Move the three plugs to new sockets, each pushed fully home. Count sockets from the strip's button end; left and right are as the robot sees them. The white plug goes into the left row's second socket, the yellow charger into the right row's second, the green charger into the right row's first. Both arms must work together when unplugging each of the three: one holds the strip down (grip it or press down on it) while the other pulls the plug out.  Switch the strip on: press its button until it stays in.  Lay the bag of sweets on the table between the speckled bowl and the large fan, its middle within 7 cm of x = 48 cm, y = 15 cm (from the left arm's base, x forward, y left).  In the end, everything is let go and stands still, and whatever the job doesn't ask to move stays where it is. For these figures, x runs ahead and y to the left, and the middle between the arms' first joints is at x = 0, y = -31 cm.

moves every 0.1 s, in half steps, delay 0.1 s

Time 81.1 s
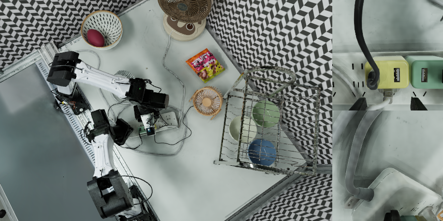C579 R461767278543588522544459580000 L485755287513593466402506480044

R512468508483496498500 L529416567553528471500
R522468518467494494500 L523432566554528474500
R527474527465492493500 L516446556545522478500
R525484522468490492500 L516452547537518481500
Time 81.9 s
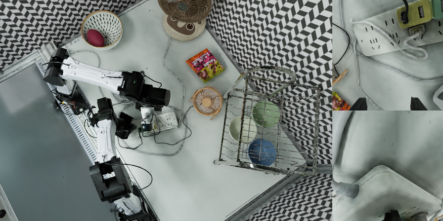C579 R465767281544590503541477588000 L491740298524597495403525507044

R504478506 L511478505501498489500
R504478506 L510480503501498489500
R503480508 L510482503500498491500
R503482513 L509486500499498493500
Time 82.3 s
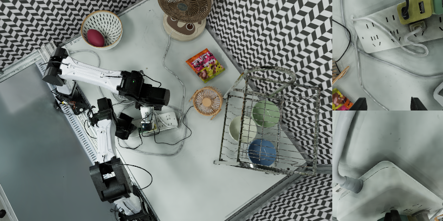C579 R465766280544590501540479589000 L491738299526597496404526508044

R502488510 L507494499
R504490506 L507498499
R503494504 L505498498
R501494503
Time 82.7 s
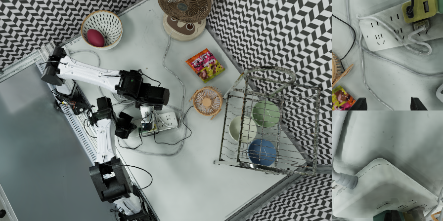C579 R466765281545589502539478589000 L492737299528596496404528508044

R499496502
R499496502
R499496502
R499496502
R499496502
R497496501
R499496502
hold
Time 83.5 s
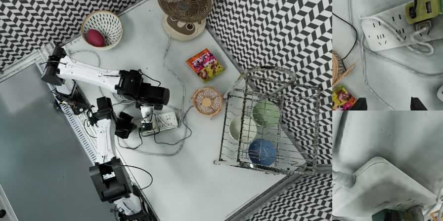C579 R466764281545589503539477589000 L492737299529596496405529507044

hold
hold
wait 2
R504506493
R506510488
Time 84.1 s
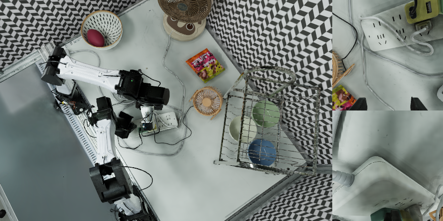C579 R466764281545589504539476589000 L492737299529596496405529507044

R506514488
R506516492
R504518497
R503518499
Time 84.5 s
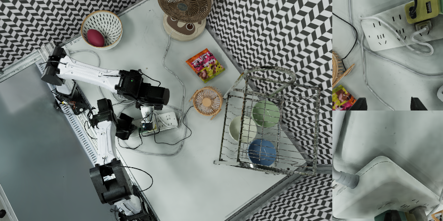C579 R466765280545589504539476589000 L492737299529596496405529507044

R500522496496502503500
R499524493494502504500
R497528487491502504500
R497534485490502506500
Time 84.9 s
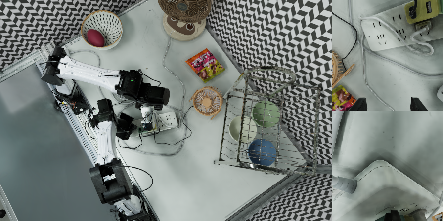C579 R466766280545589505539476589000 L492737299529596496405529507044

R497532485491502504500
R497530487489502503500
R497528487489502503500
R498528486489502503500
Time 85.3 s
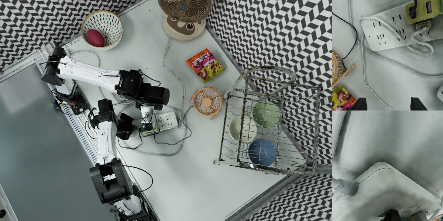C579 R466767280544590505540476589000 L492737299529596496405529507044

R498528486489502503500
R497528487489502503500
R498526486490500502500
R497524487490500502500
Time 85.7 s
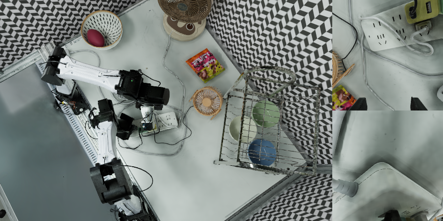C579 R466767280544590505540476589000 L492737299529596496405529507044

R497524487492500503500
R497524487492500503500
R497524487492500503500
R497524487490500502500
R497524487492500503500
R497524487492500503500
R497524487492500503500
R497524487492500503500
R497524487492500503500
R502524487490500502500
R505526489490500502500
R505526487489500503500
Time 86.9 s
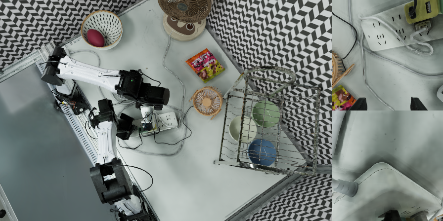C579 R466767280544590505540476589000 L492737299529596496404529507044

R502526487489500503500
R500526487491500504500
R500526487492500503500
R502526487492500503500
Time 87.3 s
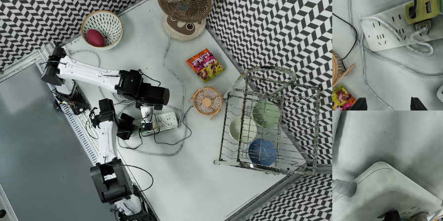C579 R467767280544590504540476589000 L492737299529596496404529507044

R500526487492500503500
R500526487492500503500
R500526487492502503500
R500526487492502503500
R500526487492502503500
R500526487492500503500
R500526487492500503500
R500526487492502503500
R500526487492502503500
R500526487492502503500
R500526487492500503500
R500526487492500503500
R501510494495500502500 L513500523502496492540
R500494500500500500500 L525500547502492483540
R498480499 L549500588506484467524
R496466498 L565496628509476453500
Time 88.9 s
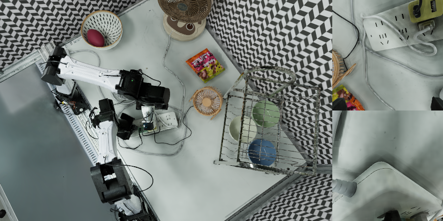C579 R467767280544590504540477589000 L493738300530595496405531506084

R491444495 L582476650511472438500
R488424496 L598460656514472429500
R492392489511504501500 L607454651516472425500
R497368480520508506500 L607456650517472423500
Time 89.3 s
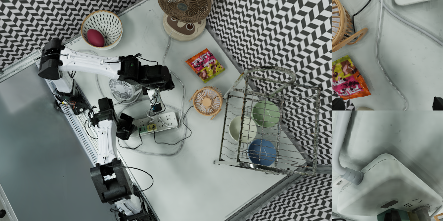C579 R466764279543590500540480589000 L502742322548587506413549493086

R518372460538520513500 L604470639518472426500
R540388449553530520500 L604484630517474428500
R557420437560538524500 L596516601517476437500
R567444444562542528500 L588542579515478445500
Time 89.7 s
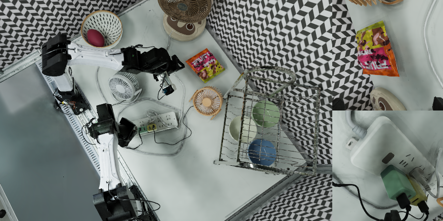C579 R469749271537592510550472582000 L515743342570569518432572486086

R560452461567542528500 L571548554513482453500
R556450470570540529500 L562536545511482456500
R554446474573540529500 L549512536509484460500
R556446475576540528500 L539496534508484463500
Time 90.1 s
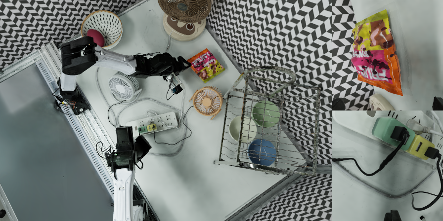C579 R481746258528593525571462559000 L524758348577558525443581485086

R552448477570536525500 L524482528506488471500
R548448482567532523500 L512478524505490478500
R535450493556522518500 L505478521504490484500
R527454500549516514500 L500484518502492487500
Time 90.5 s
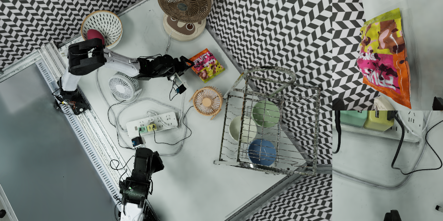C579 R491742249525586545587460528000 L529758349582550528452586486086

R511462513535504507500 L497490519501492489500
R504466518526498502500 L497492519500492491500
R498468521520496497500 L496492516502494492500
R501470521518496496500 L497494514501494494500
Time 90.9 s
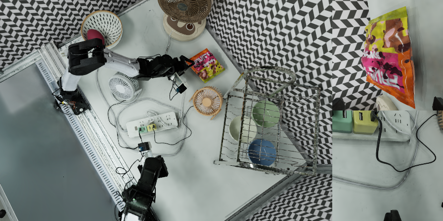C579 R493740247522582552591463519000 L529757350583548529455588485086

R503470520517498493500 L497496510
R504470518517498493500 L500498504
R504474513514500494500
R504480509510500494500
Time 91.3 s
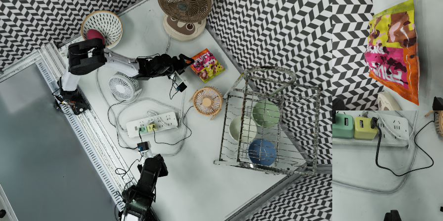C579 R493739249522580556591462518000 L529756351583545531457589485086

R502490505
R503496504
hold
hold
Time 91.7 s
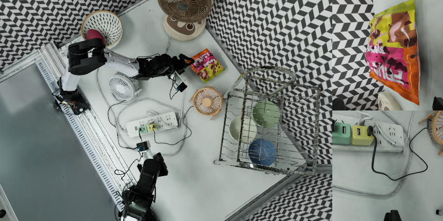C579 R494737250523577559590460517000 L529756351583545531457589485086

hold
hold
L509516500
L517528502
L527538505
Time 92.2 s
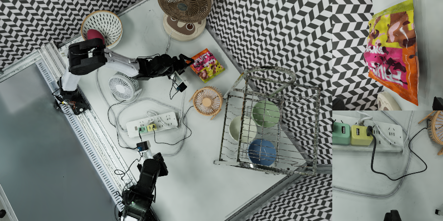C579 R494737250524577559590460517000 L529758351583546531456589484086

L535530507
L540510509502500492500
L537500510502500492500
L532504512
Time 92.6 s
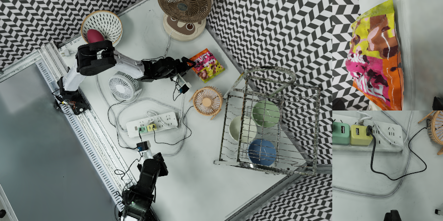C579 R494737250524577559590459517000 L532765352582547531455588484086

L528506512
L527508514
L525508513
L527510514
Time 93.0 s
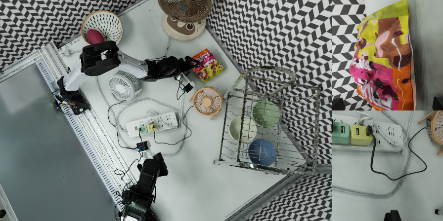C579 R494737250524577559590459517000 L537765354584544532458590485086

L528510512
L529510510500502504500
L527510509499504506500
L527510509499504506500
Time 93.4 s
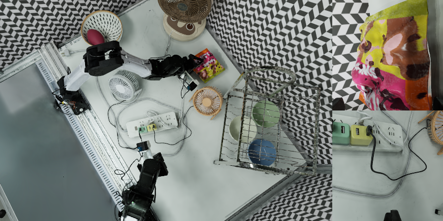C579 R494737250524577559590459517000 L541765356584543533459590484086

L527510509499504506500
L527512509499504506500
L525512508501504507500
L518512505501504507500
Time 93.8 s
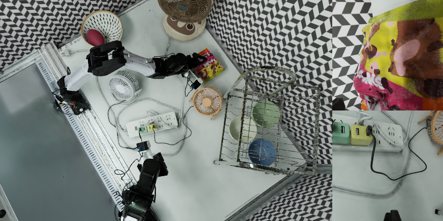C579 R494737250524577559590459517000 L545765357584543533460590484086

L508512502501504507500
L503512499501504507500
L501512498499504506500
L501512498499504506500
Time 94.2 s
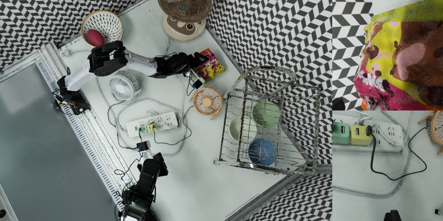C579 R494737250524577559590459517000 L547765358584544533459590484086

L503512499499504506500
L500512500499504506500
L500512500
L498512499
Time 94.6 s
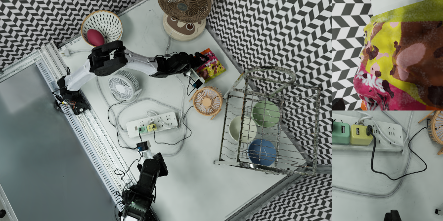C579 R494737250524577559590459517000 L547765358584545532458590484086

L496510498
L496510498
L496510498
L496510498
L498506499501500503495
L500500500501500503495
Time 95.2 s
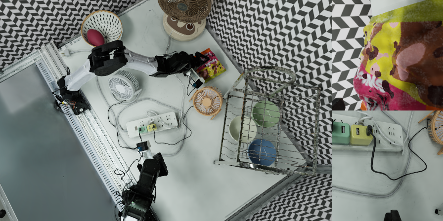C579 R494737250524577559590459517000 L547765358584545531458589485086

L500500500501500503494
L500496500500498500494
L500496500500498500494
L502492501501498498494
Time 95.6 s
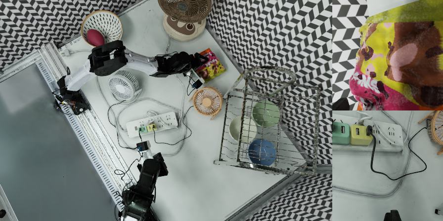C579 R494737250524577559590459517000 L547766358583547531456588485077

L502490501501498498494
L502488501502498496494
L504488502502498496494
L504486502502498496494
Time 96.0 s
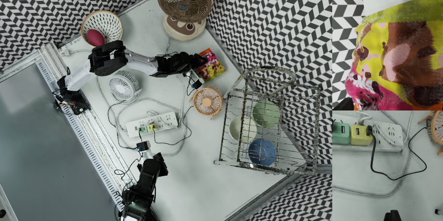C579 R494737250524577559590459517000 L547767358582548531455588484068

L505484503501498494494
L506482501501500494494
L506480501501500494494
L506482501501500494494
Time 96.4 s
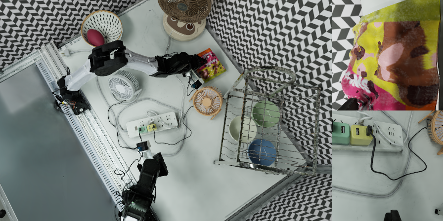C579 R494737250524577559590459517000 L546768358582549531454587484060

L506482501501500494494
L505482503501500494494
L506482501501500494494
L506484501501500494494
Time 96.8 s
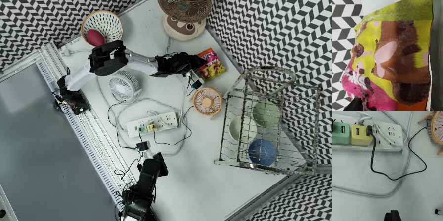C579 R494737250524577559590459517000 L547767358582548531454588484051

L504486500500500496494
L504488502502500496494
L502492501501500498494
L500492500501500498494
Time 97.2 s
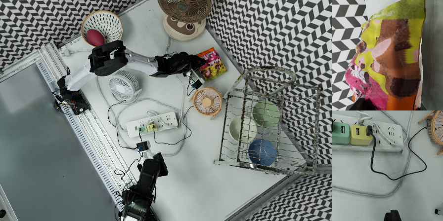C579 R494737250524577559590459517000 L547766358583547531456588485043

L500494500500500500494
L500494500500500500494
L500494500500500500494
L500494500500500500494
